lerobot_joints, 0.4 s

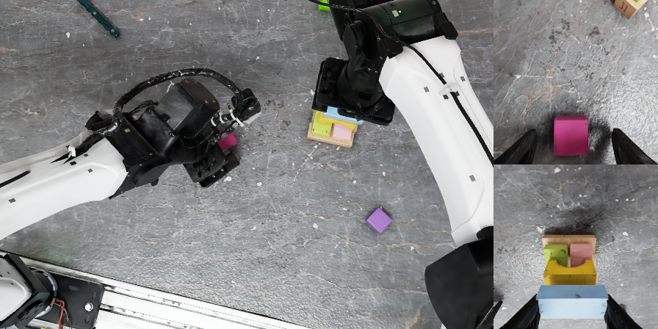R joints 30 127 113 -77 1 29, 377 -96 91, -1 -1 -100, 0 -100 1, 60. L joints -34 97 46 -10 7 12, 299 81 18, 32 -37 -87, -73 -69 3, 71. Camera 141 0 755, 17 4 -98, 23 -97 0
{"right_j1.pos": 29.6, "right_j2.pos": 127.1, "right_j3.pos": 113.5, "right_j4.pos": -77.0, "right_j5.pos": 0.6, "right_j6.pos": 28.9, "right_grip.pos": 65, "left_j1.pos": -33.8, "left_j2.pos": 96.9, "left_j3.pos": 45.5, "left_j4.pos": -9.9, "left_j5.pos": 7.2, "left_j6.pos": 11.5, "left_grip.pos": 76}

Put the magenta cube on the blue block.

{"right_j1.pos": 29.7, "right_j2.pos": 127.1, "right_j3.pos": 113.4, "right_j4.pos": -76.4, "right_j5.pos": 0.2, "right_j6.pos": 28.8, "right_grip.pos": 21, "left_j1.pos": -34.1, "left_j2.pos": 96.9, "left_j3.pos": 45.4, "left_j4.pos": -8.7, "left_j5.pos": 5.7, "left_j6.pos": 11.5, "left_grip.pos": 76}
